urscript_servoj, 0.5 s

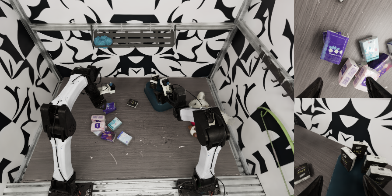R joints 12 110 57 40 -20 -9, 511 -147 144, 83 50 -24, 53 -85 7, 62. L joints -10 126 121 -82 11 50, 424 196 126, 0 -20 -98, -86 -50 10, 69. Camera -117 -31 879, 61 -4 -79, -4 -100 2
servoj([0.2037, 1.9270, 0.9916, 0.6935, -0.3416, -0.1556]) # right
rq_move(75) # right
servoj([-0.1775, 2.2023, 2.1088, -1.4314, 0.1972, 0.8715]) # left
rq_move(52) # left

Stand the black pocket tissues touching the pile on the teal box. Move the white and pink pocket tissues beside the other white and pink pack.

servoj([0.3139, 1.9778, 1.1726, 0.3201, -0.3966, -0.3022]) # right
rq_move(73) # right
servoj([-0.1777, 2.0959, 2.0343, -1.5361, 0.0947, 0.4991]) # left
rq_move(18) # left
